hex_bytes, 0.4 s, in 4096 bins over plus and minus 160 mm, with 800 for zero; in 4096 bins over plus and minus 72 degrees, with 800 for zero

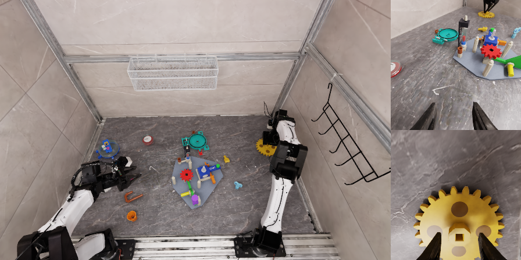R 410 863 606, 4 98 19, 99 -2 -14, 46. L -276 760 382, 72 43 54, 60 0 -80, 41. Camera 896, -1 77 64, 100 1 0

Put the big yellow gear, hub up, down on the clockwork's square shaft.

7F37F88008027FC7FB802800800800800800800909
